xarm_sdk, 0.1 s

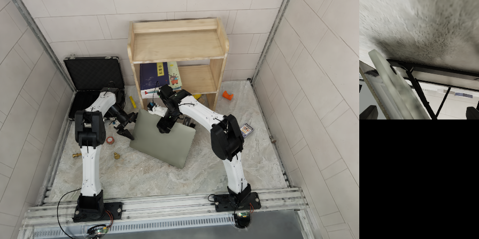R 356 -4 130, 12 32 -94, -88 48 5, 85. L 364 150 66, -42 -57 -71, 87 -46 -15, 86. Camera -182 -38 956, 56 -4 -83, -7 -100 0
right.set_servo_cartesian([356.3, -4.2, 130.0, 176.7, 19.6, -119.7])
right.set_gripper_position(775)
left.set_servo_cartesian([364.0, 149.6, 66.4, -168.1, 43.8, 70.5])
left.set_gripper_position(784)

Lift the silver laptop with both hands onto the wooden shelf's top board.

right.set_servo_cartesian([357.3, -3.8, 130.3, 176.8, 19.5, -119.6])
right.set_gripper_position(729)
left.set_servo_cartesian([364.1, 149.6, 66.5, -168.1, 43.8, 70.5])
left.set_gripper_position(730)
